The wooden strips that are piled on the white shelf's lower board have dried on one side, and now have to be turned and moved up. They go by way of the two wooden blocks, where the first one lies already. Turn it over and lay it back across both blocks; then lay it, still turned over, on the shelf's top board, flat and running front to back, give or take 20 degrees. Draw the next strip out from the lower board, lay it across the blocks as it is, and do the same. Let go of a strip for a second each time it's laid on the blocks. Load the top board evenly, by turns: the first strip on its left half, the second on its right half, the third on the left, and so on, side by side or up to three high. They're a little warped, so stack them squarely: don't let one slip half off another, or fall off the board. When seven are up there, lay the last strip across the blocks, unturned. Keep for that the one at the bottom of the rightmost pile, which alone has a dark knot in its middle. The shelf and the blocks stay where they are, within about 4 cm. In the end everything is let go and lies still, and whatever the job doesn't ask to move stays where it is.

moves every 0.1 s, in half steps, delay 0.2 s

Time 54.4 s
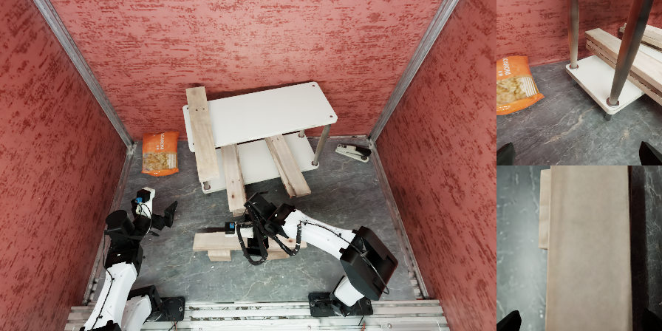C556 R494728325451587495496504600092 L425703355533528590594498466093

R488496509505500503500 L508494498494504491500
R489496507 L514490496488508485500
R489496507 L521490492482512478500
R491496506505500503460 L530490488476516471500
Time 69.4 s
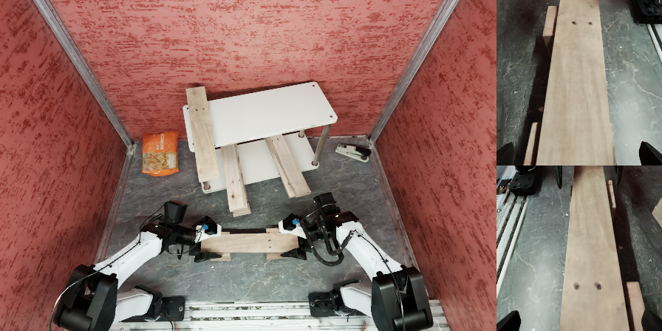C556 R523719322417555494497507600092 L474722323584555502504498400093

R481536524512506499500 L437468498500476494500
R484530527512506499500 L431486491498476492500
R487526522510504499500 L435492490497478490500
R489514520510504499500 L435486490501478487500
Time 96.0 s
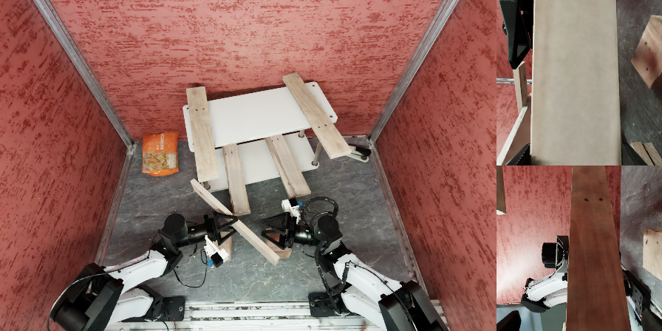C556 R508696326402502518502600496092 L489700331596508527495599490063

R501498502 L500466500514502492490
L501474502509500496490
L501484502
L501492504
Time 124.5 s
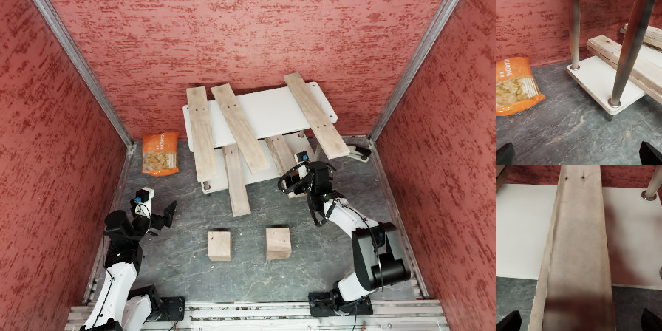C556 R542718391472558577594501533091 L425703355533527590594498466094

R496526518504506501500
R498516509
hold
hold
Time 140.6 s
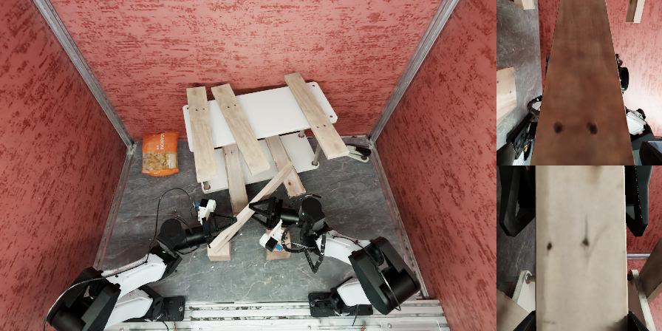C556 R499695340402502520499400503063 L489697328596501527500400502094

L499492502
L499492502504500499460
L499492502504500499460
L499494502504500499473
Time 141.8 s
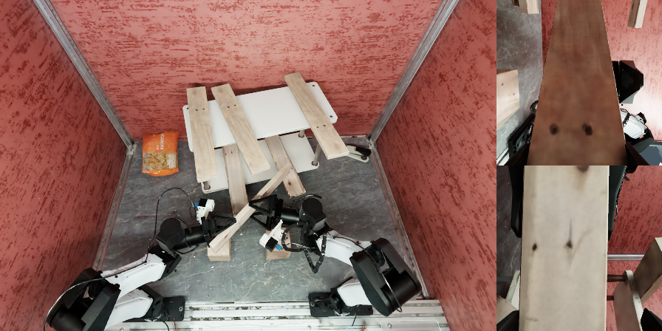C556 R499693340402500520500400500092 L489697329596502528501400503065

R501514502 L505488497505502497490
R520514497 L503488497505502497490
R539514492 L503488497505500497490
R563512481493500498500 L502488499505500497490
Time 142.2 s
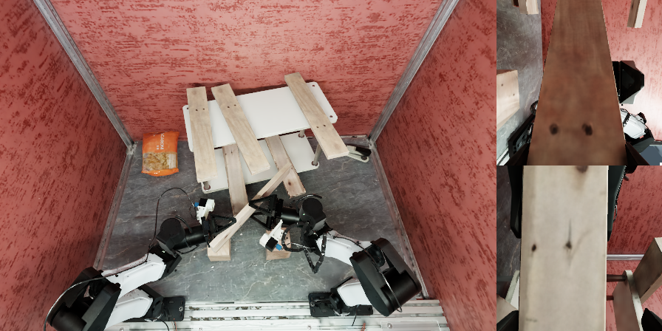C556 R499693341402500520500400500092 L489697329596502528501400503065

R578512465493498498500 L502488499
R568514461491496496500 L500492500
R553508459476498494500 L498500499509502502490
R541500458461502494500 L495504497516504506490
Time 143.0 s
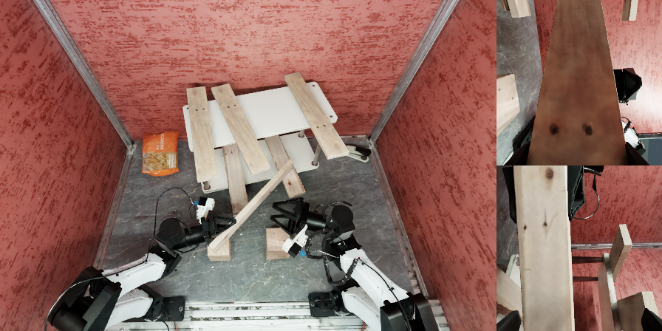C556 R517682333404499527502400504092 L488697329597501526503401490065

R509508487427522488500 L485522483553522521490
R509510487427522488500 L487526483551524522490
R511514487427522488500 L487530483548524525490
R513516486429522488500 L488530485548524525490
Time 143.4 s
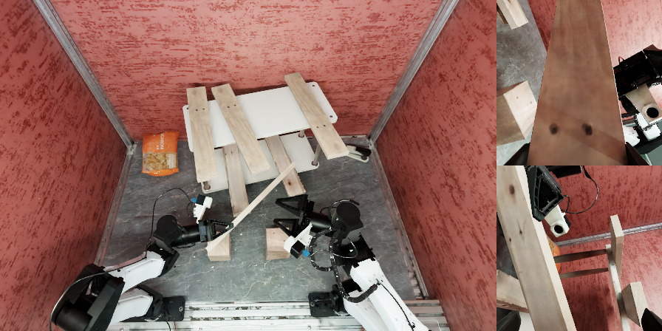C556 R518674330406507534502404528092 L485699328598503519510407464065

R513520486429520488500 L486532485548524525490
R512524484430518487500 L483532482546524525490
R512528484432516487500 L482530480545524523490
R514532482434512486500 L483530475545526523490
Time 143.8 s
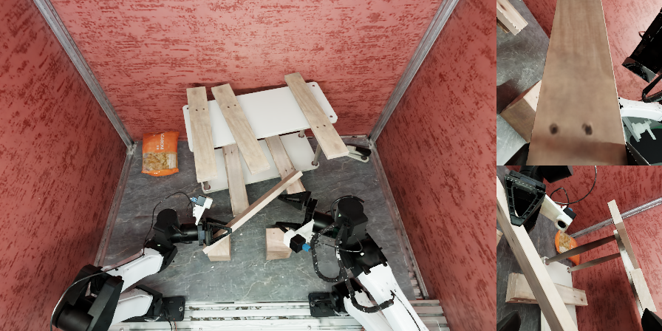C556 R519670329410519539504414551092 L484703328599510513516422440065

R512542484432510487500 L483532474543526522490
R513550486432508487500 L482532470541528522490
R513556486435506488500 L479532468541528522490
R514556484437504490500 L480530464539528521490
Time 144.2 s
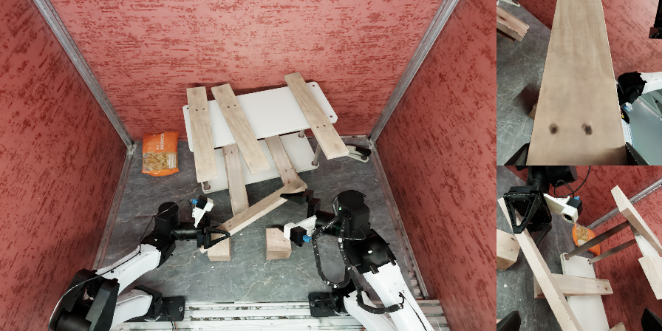C556 R520670327413532537504430571092 L481706328598519510519444419065

R512560482438498492500 L480528462539528521490
R511562479438494494500 L479528460536528519490
R508564477439490496500 L478526462536526519490
R505564474439488497500 L476526465534526520490
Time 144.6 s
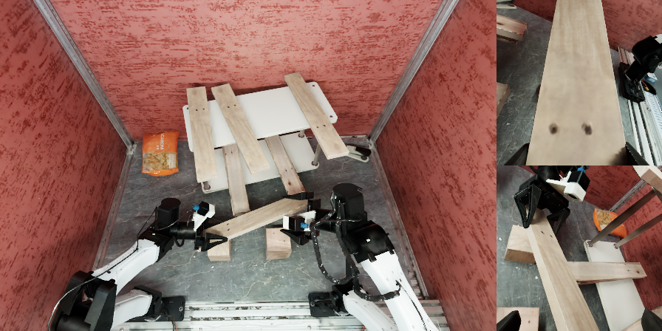C556 R523677329416545531505450587092 L479710327596528506515471406065

R505562472442486499500 L478534464531524523490
R504556470444484500500 L479538466525522524490
R504564470445484502500 L483556467509518527490
R504570470445484502500 L486566471496512530490
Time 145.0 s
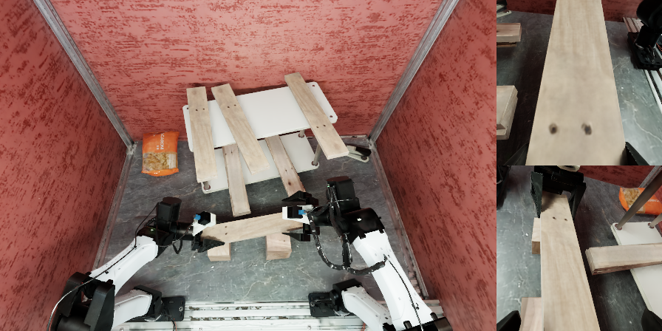C556 R525688331418555516502475597092 L477714327592539507508499400065

R501550467458488505500 L492554471485508523490
R499546463469490506500 L494544470479506516490
R496544462477490508500 L496530470478506510490
R497552464477492508500 L498526468475504507490
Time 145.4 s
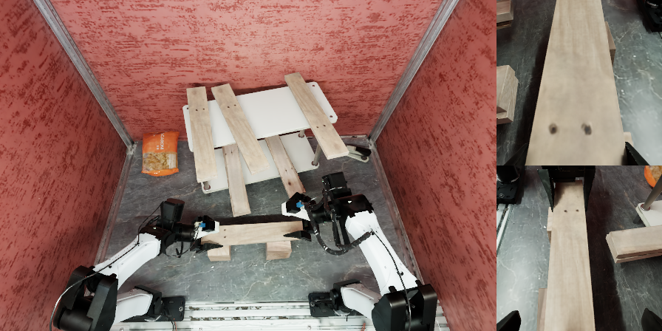C556 R525696331419558504499491600092 L475722328586551509505508400065

R497548472479494508500 L500520467475504507490
R498538476481494507500 L499516465474504505490
R496526476484494508500 L499514465473504501490
R495524474486494508500 L499510465473504499490
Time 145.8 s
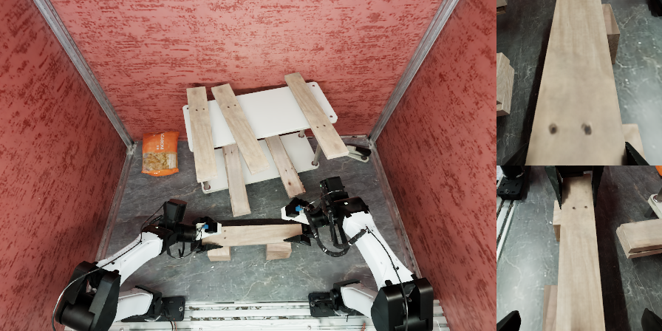C556 R526703330419559501498496600092 L475725328583555509505510401065

R497524472486494508500 L501506465472504497490
R497526472484496508500 L500504463472504497490
R497528472484496508500 L500502463472504497490
R497528472483496507500 L500502463472504497490
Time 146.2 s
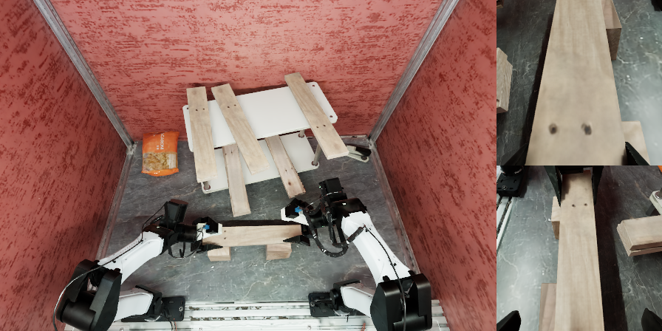C556 R526705330419559501498495600092 L474726328582556509505509401065

R497522472483496507500 L501502465474504496490
R497514472483496507500 L501502467476504496490
R496512470483496507500 L503500470480504495490
R496512470481496507500 L502498477484504496490
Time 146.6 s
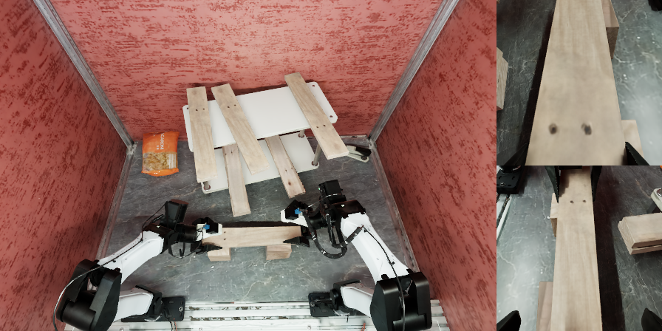C556 R526707330419558501498494600092 L474727327582557506505505400065

R498512469481496507500 L502498485489502497529
R498512468481496507500 L502498491493502498529
R499510471483496505500 L499504496496500501521
R499506480486496504500 L491518496498496507500
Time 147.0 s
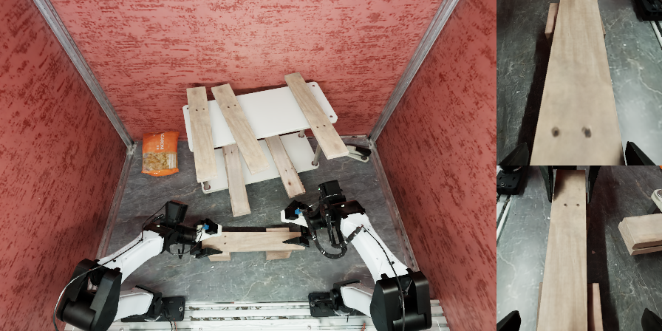C556 R525708329418557500497497600092 L476724324585552501502499400092

R499502488492498502500 L489522497499496511500
R500500494 L489522497499496511500
L489522497499496511500
L491520498498496509500
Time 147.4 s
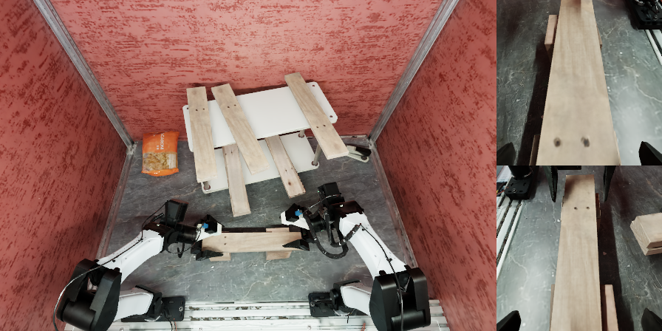C556 R525709327417556495496502600092 L476724324586552500501498400093

L491516498500498506500
L496510499
L498506501
hold
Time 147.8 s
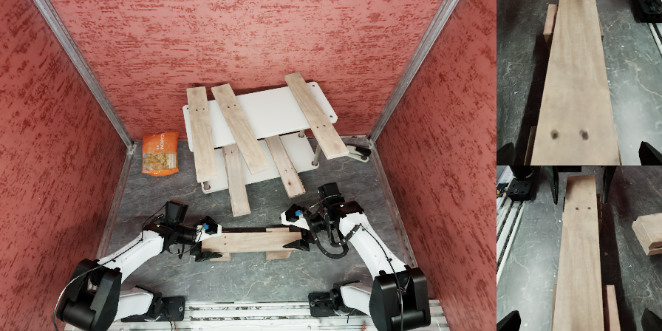C556 R525709327417556495496503600092 L475726324584555501503497400093

hold
hold
hold
hold
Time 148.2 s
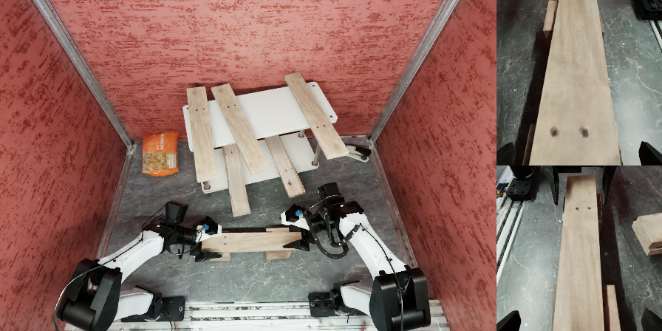C556 R525709327417556495496502600092 L475726324583555501503498400093

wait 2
R493524498 L500476500
R486548495500502500500 L500452500
R478572495500504500500 L486436510503488497500
R472578503504506499500 L474424526507478494500
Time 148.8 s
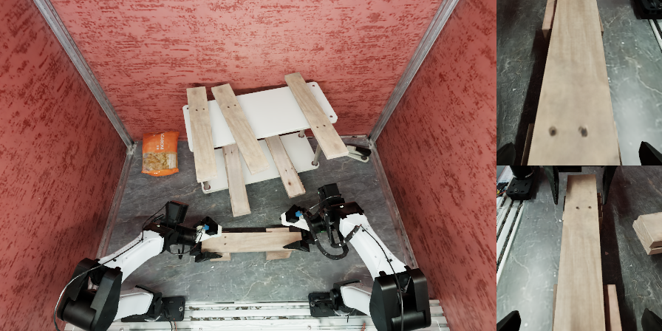C556 R525711326417556495496503600092 L474726323583556500503497400093

R474558513508506500500 L469440525504476493500
R478550525512506499500 L457456534502468493500
R477548529512506499500 L448464539502462491500
R482538525508504498500 L439466543505454488500
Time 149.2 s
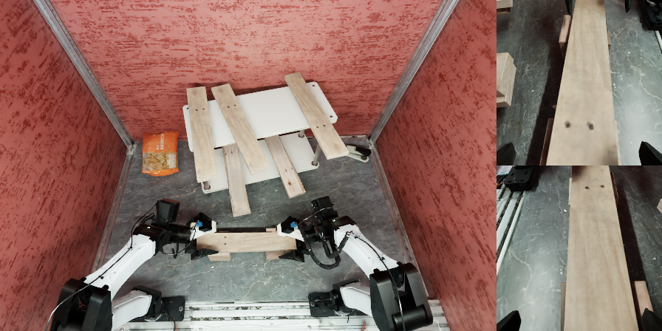C556 R522723322416555495497506600092 L470718326584553511513501401093

R487522522507504496500 L437470542507452486500
R492506525510504497500 L438470545507452486500
R494504518507502496500 L437466552509450485500
R497506513505502497500 L436464554511450487500
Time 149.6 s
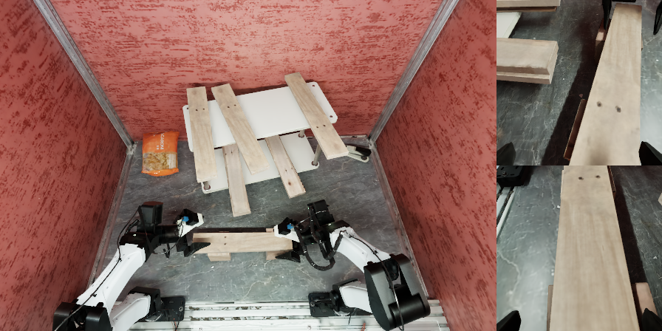C556 R520727324416554496498504600092 L460715332581549532536501407093

R497508511 L434464555511450487500
R498506509 L430462556513448486500
R499504504 L429460558513448488500
R499502504501500498460 L428458556515448488500
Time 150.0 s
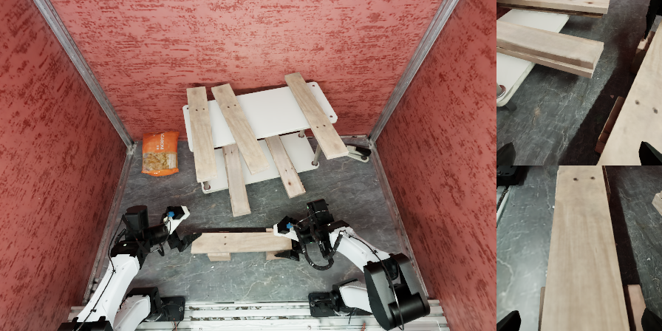C556 R520728325417555498499502600092 L450712339573543553559501419093

R499500502500500500460 L427456559515446488500
R498474501500500508474 L424456557515446488500
R498446501500500516487 L422454558518444489500
R497416497500500523487 L429452552518450491500
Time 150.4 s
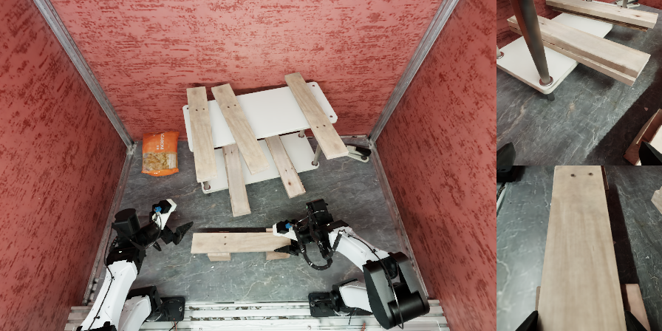C556 R520728325417556498499502600061 L441710344561539569575499434093

R492388494502500531487 L436454546518456491500
R488366493504498538490 L441454543517460493500
R483386492503496536490 L455460533515470496500
R482386480499494535490 L463464526514476496500
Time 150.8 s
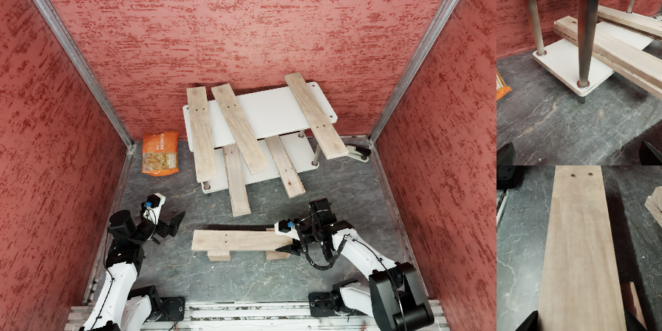C556 R521721325416554502503501600061 L431708351545534583588497453093

R481382474499494533490 L467466523514478496500
R480364470501496535490 L468468521514480496500
R481372474505494534490 L472470518512482499500
R480374470502492532490 L477472516512486499500
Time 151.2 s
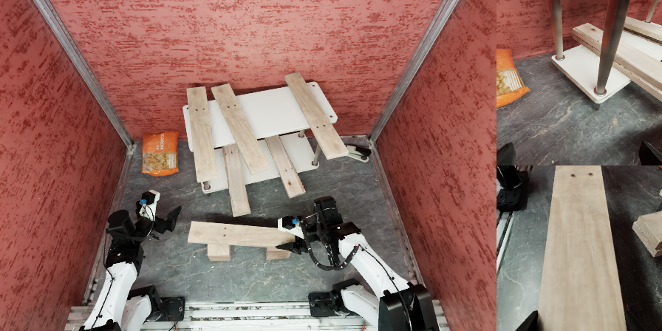C556 R521712324413549504507503600061 L428706353539532586591497459093

R480376464500492531490 L481472513513490501500
R480366462502494531490 L485474512511492501500
R483376465506492530490 L486474510511492501500
R483374467506492530490 L486474510511492501500
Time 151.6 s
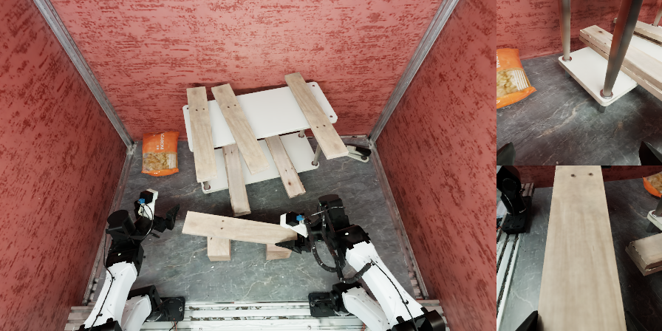C556 R519698321409542508511503599061 L427706354536532588593496463093

R485376467505492528490 L488476509511494501500
R484366463507494527490 L491480506508496500500
R487378466511494526490 L495484503506498500500
R490376470511496526490 L498490501
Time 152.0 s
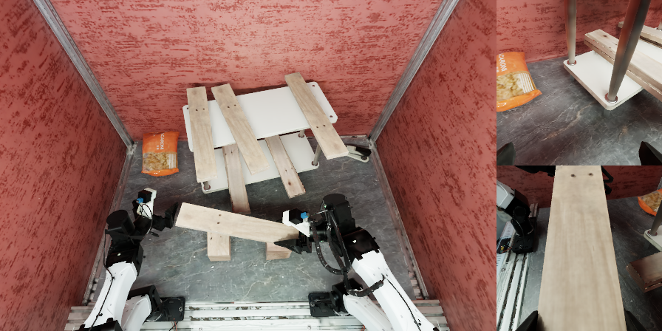C556 R518686319407535510512505599061 L425704355534529590594498465093

R493376475511500524490 L500494500
R492362477514502523490
R495376481518502520490
R499376490518508520490
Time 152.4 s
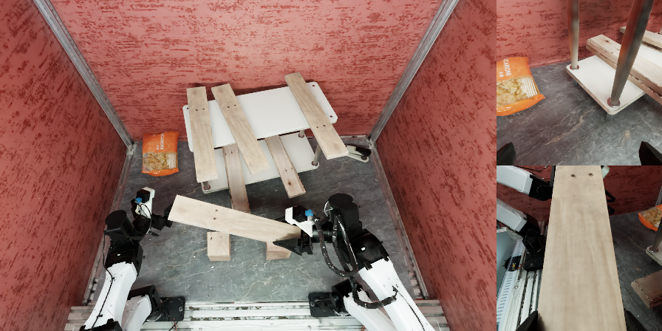C556 R516674315405528511513508599061 L425703355533527590594499466093

R502380501513514517490
R504368507513520517490
R503382505515516517490
R510392522514522515490
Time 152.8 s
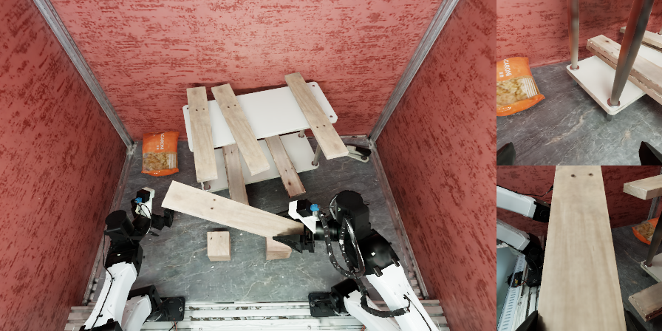C556 R516661315404524517519509598061 L425703355533527590594499466093

R515398542513530511490
R520392551513534509490
R524398566514538507490
R528412575514542505490
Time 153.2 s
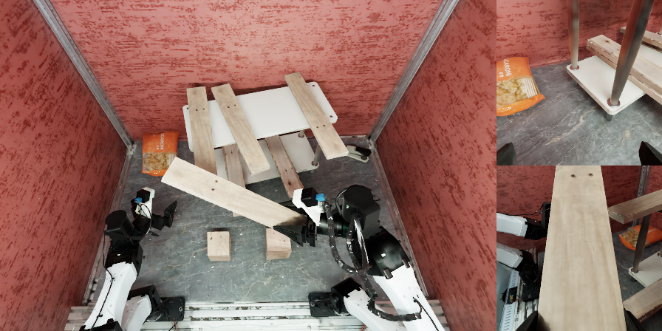C556 R516650320407523527530511595061 L425703355533527590594499466093

R530426573513540503490
R532432574515538502490
R535432578519538501490
R535430576521536501490
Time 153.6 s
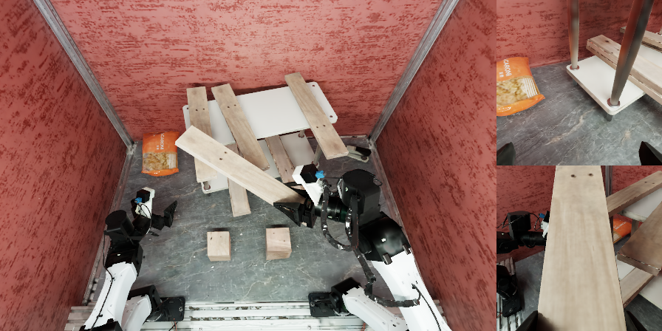C556 R519648332414530542548514587061 L425703355533527590594499466093

R534432580520536499490
R534432582520536499490
R535432584522536498490
R535434586522538498490
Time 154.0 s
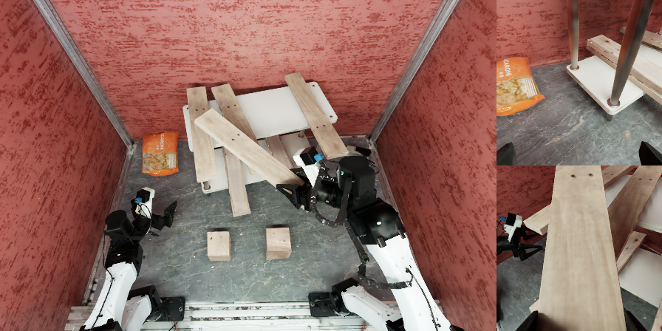C556 R523649345425538554563515576061 L425703355533527590594499466093

R536432590524538498490
R538426587524538498490
R539424591526538497490
R539422593526540497490
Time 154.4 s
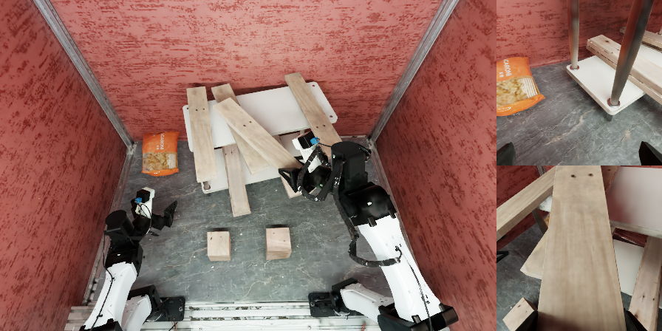C556 R526652358439547564576512564061 L425703355533527590594499466093

R539420591526538497490
R539422593526538497490
R542422595524540496490
R541424593524538496490
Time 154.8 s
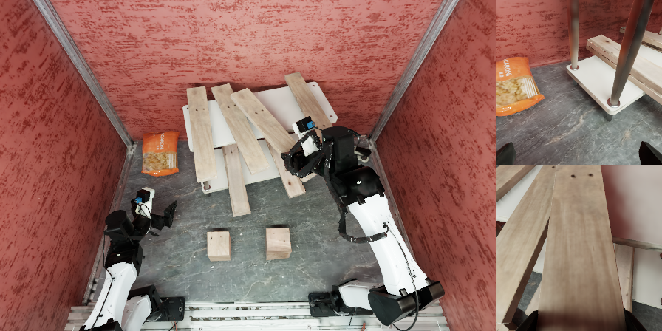C556 R530654371454553571586508550061 L425703355533527590594499466093

R535440576522532496490
R529454556520524499490
R523460541519516501490
R518460537519514501490
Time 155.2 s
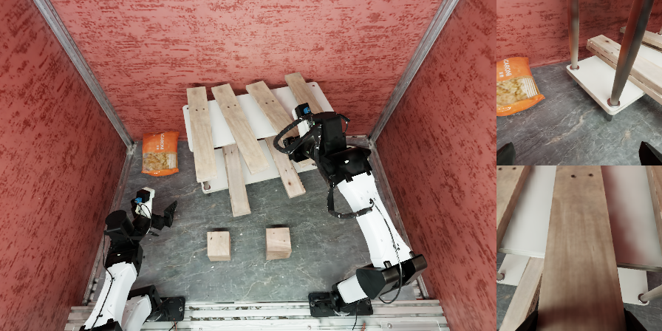C556 R532657382467559574592503538061 L425703355533527590594499466093

R518464539516514500490
R519470534515512500490
R518474530514512498490
R519478526512510499490
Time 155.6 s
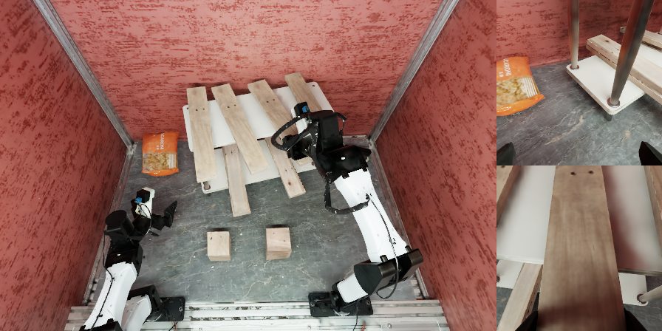C556 R532658385469559574593503537061 L425703355533527590594498466093

R519482526512510499490
R519486526510510499490
R519490526510510497490
R519490526510510497490
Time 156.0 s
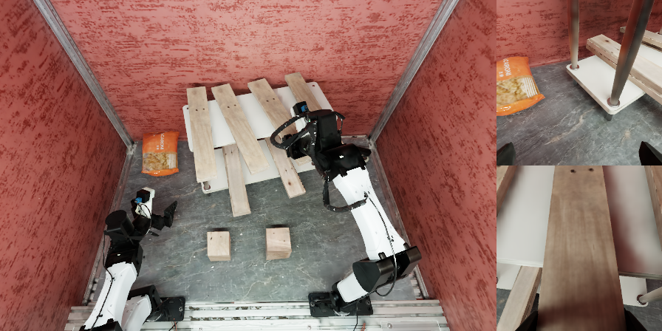C556 R532658385469559574593503537061 L425703355533527590594498466093

R519488524510510497490
R518486522510510497490
R520486522510510499490
R520484522510510499490
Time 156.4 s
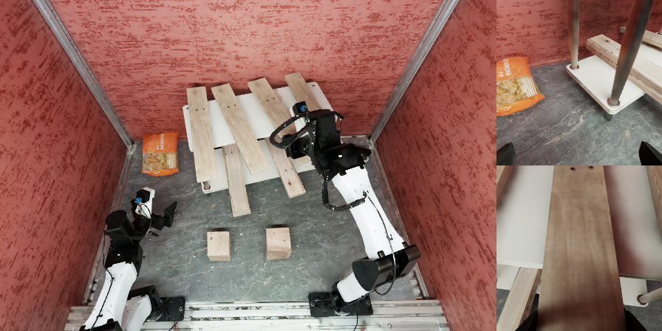C556 R532659386469560574593503536061 L425703355533527590594498466093

R520484520510510499490
R520484520510510499490
R517484516510508499490
R512484513508506500490
R504484509508502500490
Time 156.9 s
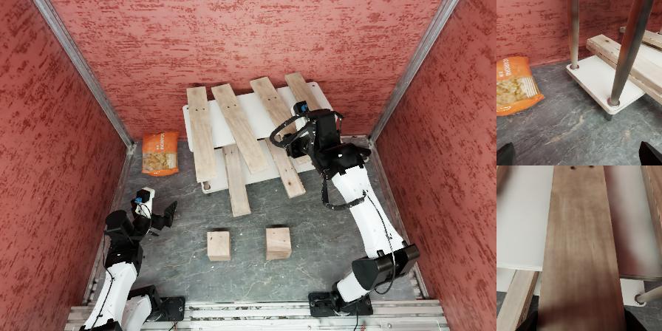C556 R534659387472559575594502533061 L425703355533527590594498466093

R497484505506498500490
R494484502506496500490
R492484500505496503490
R492484500505496503490
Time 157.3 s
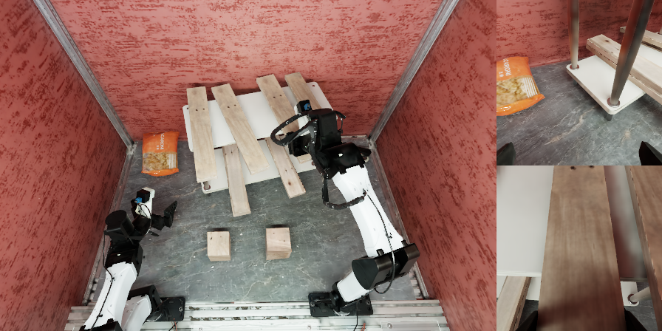C556 R535659388475559577595501530061 L425703355533527590594498466093

R492486500505496503490
R492486500505496503526
R492486500505496503526
R493492498502496501518
R497506488496498499500
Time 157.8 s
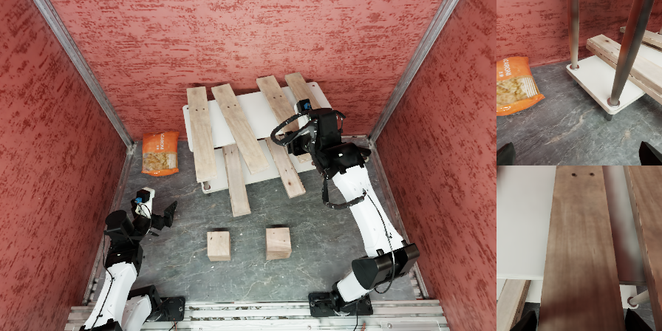C556 R535657389474556579595500531076 L425703355533527590594498466093

R500512485491498498500
R500512485491498498500
R500512485491498498500
R499512488493498498500
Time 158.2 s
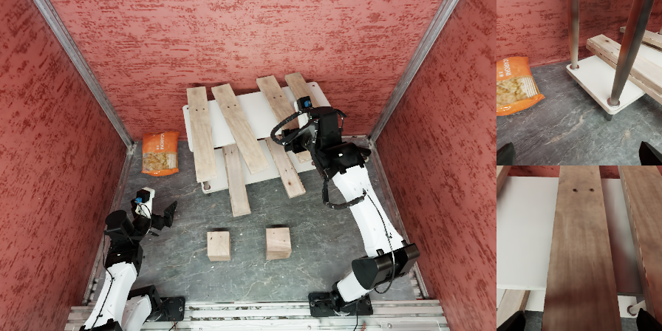C556 R535656390474554580595500531085 L425703355533527590594498466093

R497510490494498500500
R498506494
R499502496
hold
